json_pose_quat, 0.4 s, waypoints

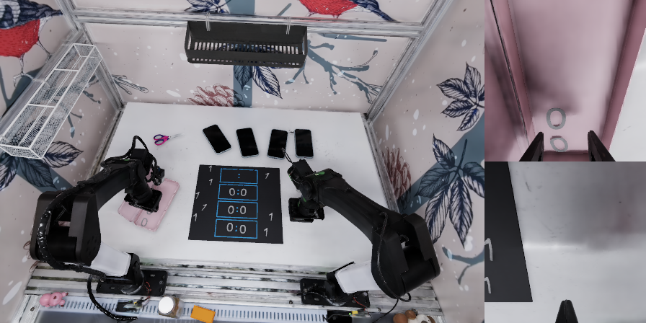R 207 -208 66, -1 0 -100, 1 -100 0, 0. L 231 301 38, -2 1 -100, -26 -97 0, 38. Camera -113 -13 872, 55 1 -83, 5 -100 2
{"right": {"position": [0.207, -0.208, 0.066], "rotation": [0.002, 1.000, 0.007, -0.005], "gripper": 0.000}, "left": {"position": [0.231, 0.301, 0.038], "rotation": [0.001, -0.991, 0.132, 0.012], "gripper": 0.038}}

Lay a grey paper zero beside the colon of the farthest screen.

{"right": {"rotation": [0.002, 1.000, 0.008, -0.005]}, "left": {"position": [0.230, 0.304, 0.011], "rotation": [0.002, -0.991, 0.135, 0.002], "gripper": 0.039}}
